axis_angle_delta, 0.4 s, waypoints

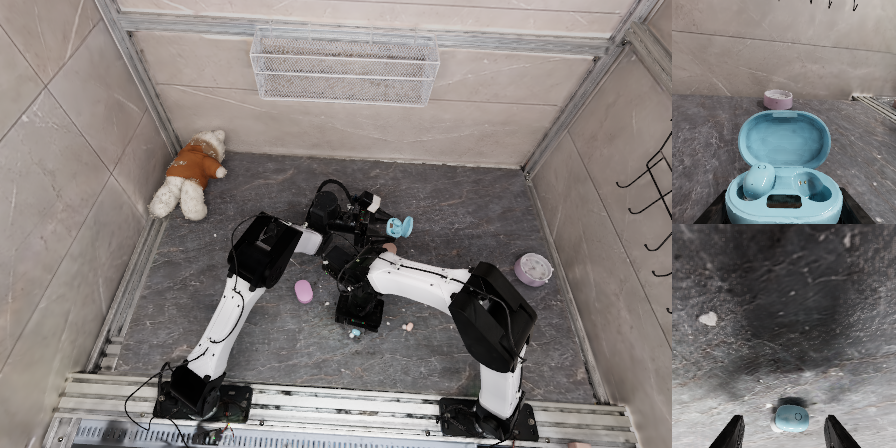R 180 -17 26, -21 5 -98, -18 -98 -1, 50. L 418 -98 99, -14 -99 4, -99 15 9, 59. Camera -84 40 869, 55 1 -83, 5 -100 3

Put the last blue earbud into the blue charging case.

right position: -0.3 -0.4 -0.8; rotation: -0.76 0.62 -0.19 1.2; gripper: 5.0
left gripper: 4.9
